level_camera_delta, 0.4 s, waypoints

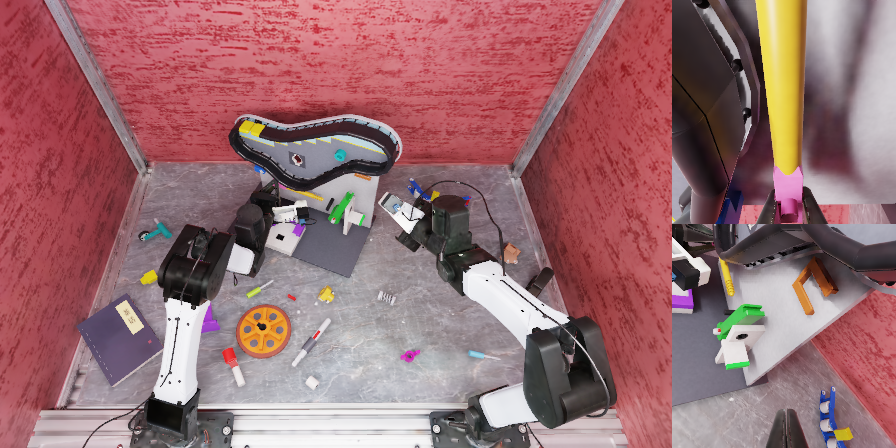R 162 748 555, -44 42 79, 59 -53 61, 0. L -141 854 712, 20 0 98, 1 100 0, 14. Camera 962, 2 82 57, 100 -3 0

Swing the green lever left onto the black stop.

R446526523513488477500 L500500500500500500486
